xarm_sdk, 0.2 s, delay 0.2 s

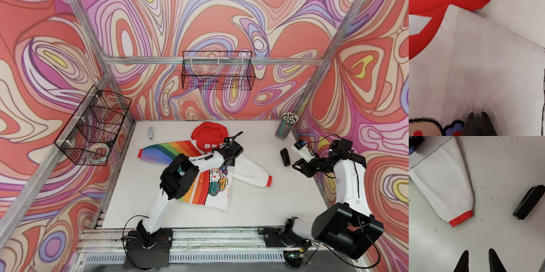R 261 -362 198, 46 33 -82, 57 -82 -2, 19. L 394 -61 42, 55 -11 -83, -12 -99 5, 7. Camera -126 66 878, 64 -1 -77, -1 -100 0
right.set_servo_cartesian([260.7, -361.7, 197.8, -178.9, -34.5, 33.9])
right.set_gripper_position(175)
left.set_servo_cartesian([394.1, -61.2, 42.4, 176.6, -34.1, -5.0])
left.set_gripper_position(61)

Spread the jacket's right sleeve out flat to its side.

right.set_servo_cartesian([260.8, -361.6, 198.0, -178.9, -34.6, 33.9])
right.set_gripper_position(186)
left.set_servo_cartesian([392.9, -64.2, 32.2, 177.9, -33.9, -4.8])
left.set_gripper_position(24)
